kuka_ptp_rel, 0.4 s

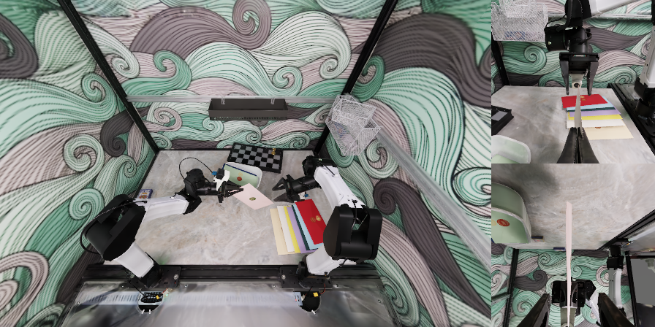R joints -4 95 77 -79 -51 81, 279 -194 197, -2 78 -62, -100 -3 -1, 47. L joints -31 99 48 50 58 -1, 285 -42 233, 0 -100 -1, -100 0 4, 2. Camera -59 -63 801, 65 0 -76, 0 -100 0

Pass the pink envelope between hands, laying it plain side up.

R: PTP_REL {A1 -0.14, A2 0.19, A3 0.10, A4 -0.24, A5 0.05, A6 -0.39}
R: GRIP(47.9)
L: PTP_REL {A1 -0.02, A2 0.07, A3 -0.06, A4 0.12, A5 0.00, A6 -0.39}
L: GRIP(0.0)
